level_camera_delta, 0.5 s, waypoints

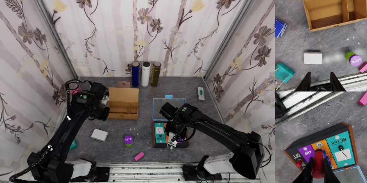R 202 743 276, 0 100 -5, -92 2 39, 20. L -181 671 364, 6 97 24, 97 0 -25, 35. Camera 882, 1 78 62, 100 -1 0

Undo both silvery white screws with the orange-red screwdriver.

R496483510504547500488 L500500500500500500501
